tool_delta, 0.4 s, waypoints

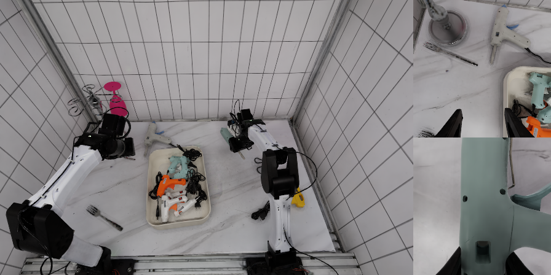R 139 825 636, -18 94 30, 91 4 42, 44. L -327 677 513, -10 83 55, 98 0 18, 51. Camera 891, 0 76 65, 100 1 0

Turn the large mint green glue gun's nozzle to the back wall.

R497521434482507534456 L500500500500500500501
